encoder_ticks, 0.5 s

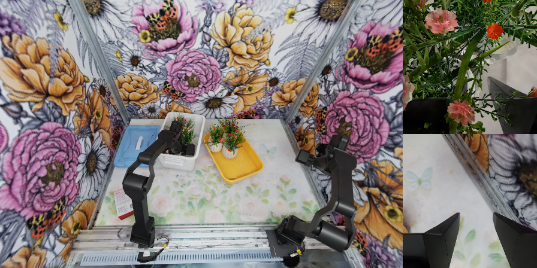R joints -31 72 66 -55 0 0, 260 -465 190, 42 -27 -87, -52 -85 1, 43. L joints -15 108 82 -44 5 -8, 410 175 79, 30 -18 -94, -17 -98 13, 26. Camera -141 89 882, 65 -3 -76, -2 -100 2
1691,2862,2803,1424,2051,2044,43,1872,3282,2983,1546,2110,1961,26

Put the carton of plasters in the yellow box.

1691,2862,2803,1424,2051,2044,43,1851,3252,3252,1232,2038,1961,26
